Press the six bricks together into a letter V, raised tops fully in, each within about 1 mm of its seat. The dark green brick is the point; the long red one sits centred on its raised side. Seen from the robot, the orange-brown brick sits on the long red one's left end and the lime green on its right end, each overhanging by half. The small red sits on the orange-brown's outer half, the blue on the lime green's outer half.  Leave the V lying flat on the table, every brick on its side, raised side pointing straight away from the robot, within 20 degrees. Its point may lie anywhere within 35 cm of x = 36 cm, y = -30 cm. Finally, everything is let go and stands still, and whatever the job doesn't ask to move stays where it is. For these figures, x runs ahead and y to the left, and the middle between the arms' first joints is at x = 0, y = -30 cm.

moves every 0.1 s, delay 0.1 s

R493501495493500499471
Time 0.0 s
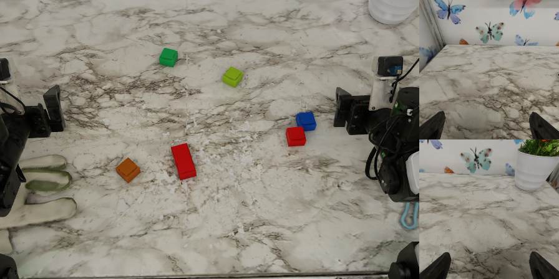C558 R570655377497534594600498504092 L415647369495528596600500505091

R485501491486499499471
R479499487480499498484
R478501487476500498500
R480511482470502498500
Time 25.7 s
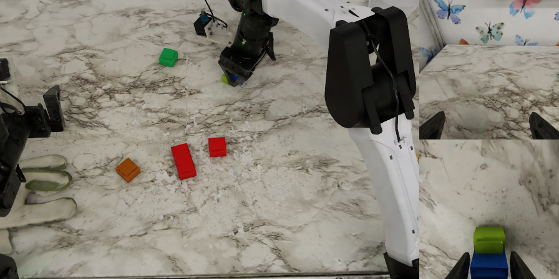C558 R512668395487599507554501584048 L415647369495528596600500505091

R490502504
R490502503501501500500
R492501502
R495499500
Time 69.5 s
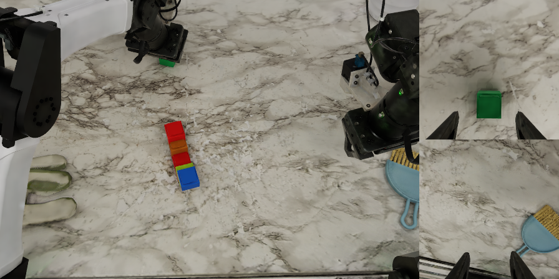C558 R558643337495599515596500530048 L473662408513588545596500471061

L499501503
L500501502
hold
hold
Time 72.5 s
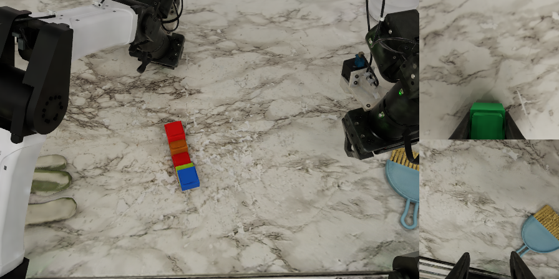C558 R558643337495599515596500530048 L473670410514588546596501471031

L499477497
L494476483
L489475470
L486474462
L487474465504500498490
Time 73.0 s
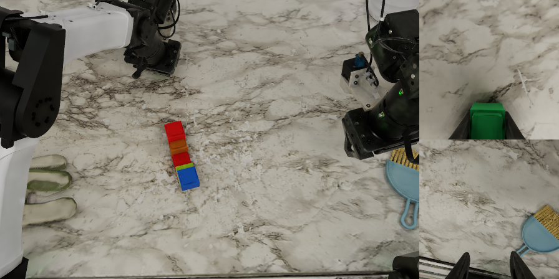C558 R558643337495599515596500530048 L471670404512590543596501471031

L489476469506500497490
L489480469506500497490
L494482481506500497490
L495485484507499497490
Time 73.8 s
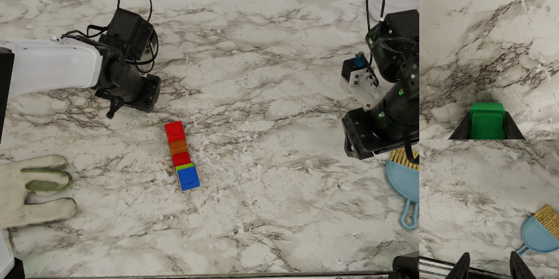C558 R558643337495599515596500530048 L463668380513590542596500471031

L498487498506500499490
L500490503506499499490
L500494504505499499490
L499497504505499499490
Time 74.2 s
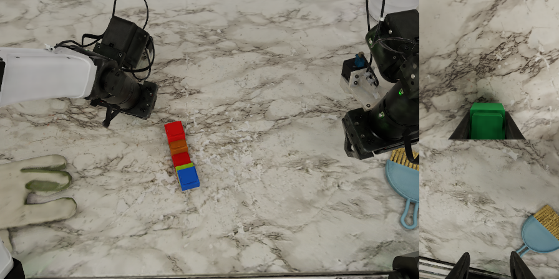C558 R558643337495599515596500530048 L462669377513589543595500470031

L499497504504499499490
L499498505504499499490
L499500505504499499490
L499500504504500500490
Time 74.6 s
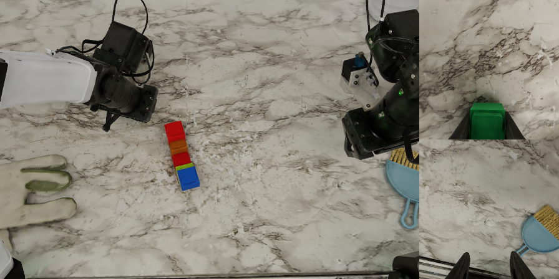C558 R558643337495599515596500530048 L462670376514589544596500470031

L499499504
L499498504
L499498503
L499498503
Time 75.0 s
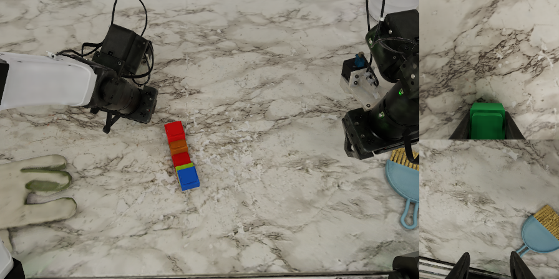C558 R558643337495599515596500530048 L462670377515588545596499471031

L499498502
L499498502
L499498501
hold
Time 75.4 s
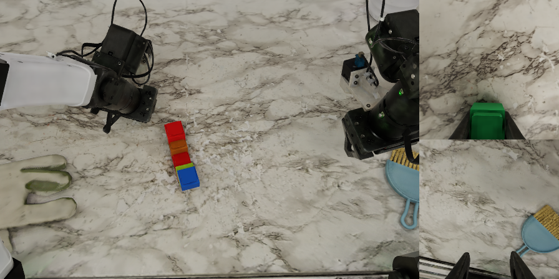C558 R558643337495599515596500530048 L462670377514587547596500471031

hold
L500499500500500500531
L500499500500500500531
L500499500500500500521
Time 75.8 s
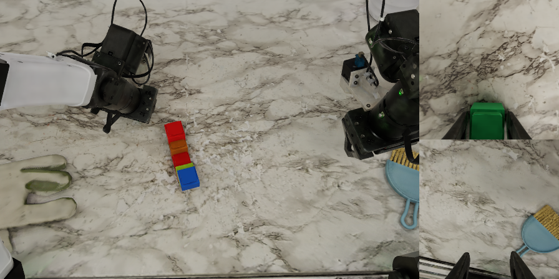C558 R558643337495599515596500530048 L462670377514587547596501471050

hold
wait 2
L500488500499499500500
L500477500498498500500
L502461497493492501500
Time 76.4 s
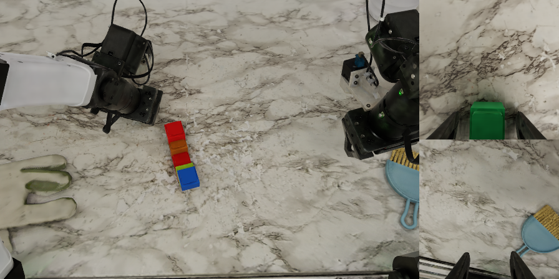C558 R558643337495599515596500530048 L462670377513588546596501471061

L505446496490487502500
L511447482486482502500
L512458464481479503500
L511478448477478504500
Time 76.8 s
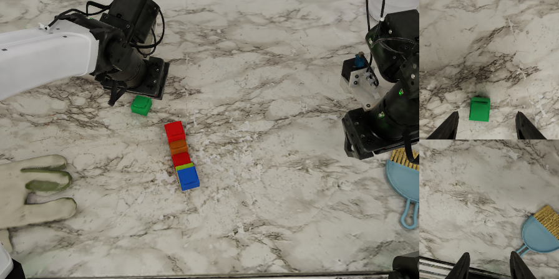C558 R558643337495599515596500530048 L466656380511589544597500478061

L510490444477477505500
L504498454480480505500
L505503456481480504500
L508507458481479504500
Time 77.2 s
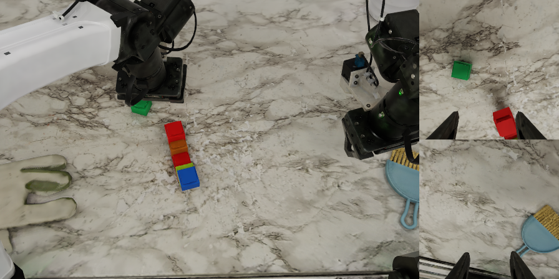C558 R558643337495599515596500530048 L474647365504596529600498494061

L509509463483481503500
L512509463484483502500
L510509466485484501500
L509508470486485501500
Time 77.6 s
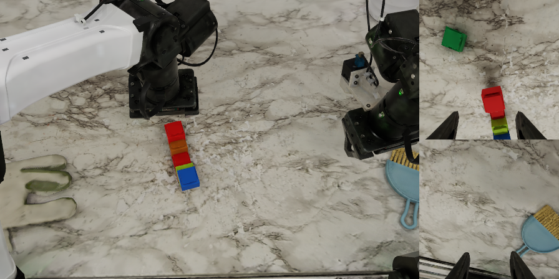C558 R558643337495599515596500530048 L478648356500598517600499509061

L508508474488487500500
L506507479489489501500
L504508482490490501500
L503510485491491501500
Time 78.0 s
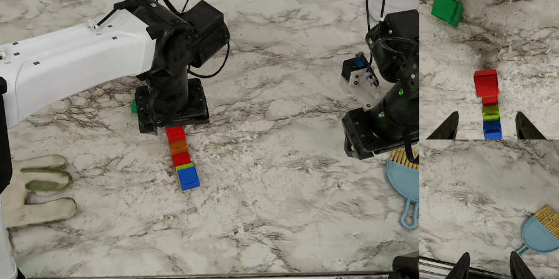C558 R558643337495599515596500530048 L482649350500599510598498518061

L502511486491492501500
L502511486491493502500
L502513486491494502500
L502513486491494502500
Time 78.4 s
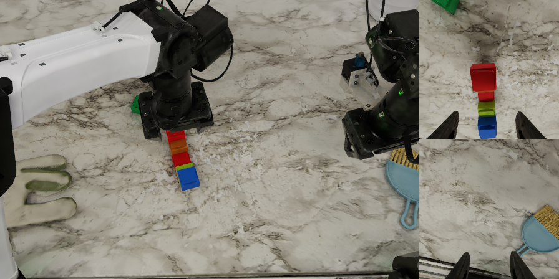C558 R558643337495599515596500530048 L483650348501600507597497524061

L500511488492495502500
L498509490493496502500
L497509491494497503500
L497509491494497503500
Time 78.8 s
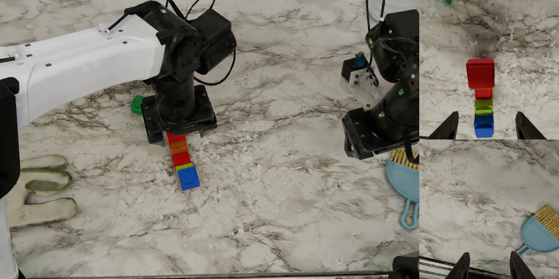C558 R558643337495599515596500530048 L485651346502600504596497526061

L496509492495497503500
L496509492495498503500
L496508492495498503500
L496505493496499503500
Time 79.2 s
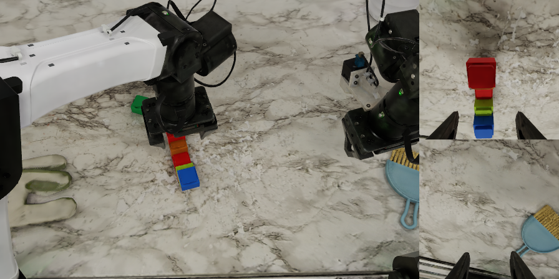C558 R558643337495599515596500530048 L485652346502600503596498528061

L497503495497499502500
L498500497
hold
hold
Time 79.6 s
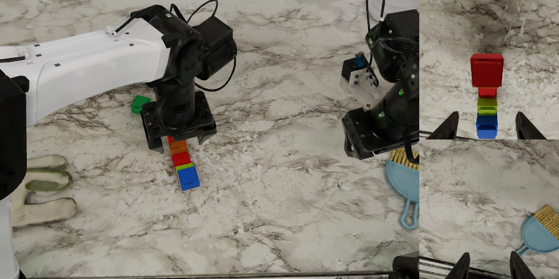C558 R558643337495599515596500530048 L484653344500600499596501529061

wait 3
L501510501
L500520501
L501528501
L503529503
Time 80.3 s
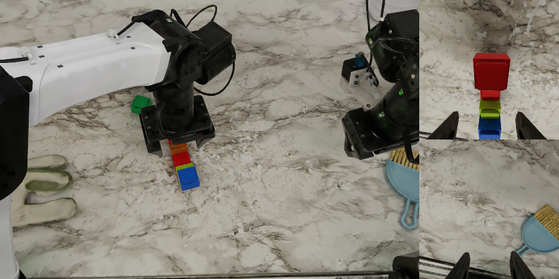C558 R558643337495599515596500530048 L483657343498600498596502529061

L505521506503500498500
L506517507503501497500
L506514506503501497500
L505514506503500498500
